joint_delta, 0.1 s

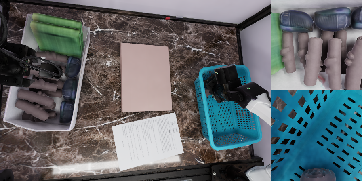R joints 22 116 78 -42 22 66, 404 -328 27, 27 -30 -91, -75 -66 0, 76. L joints 3 119 125 -90 10 102, 416 397 187, 8 -17 -98, -99 13 -11, 51. Camera 289 202 702, 13 -22 -97, -2 -98 22

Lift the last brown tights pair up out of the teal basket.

R500500500500500500460 L493499491500509488529
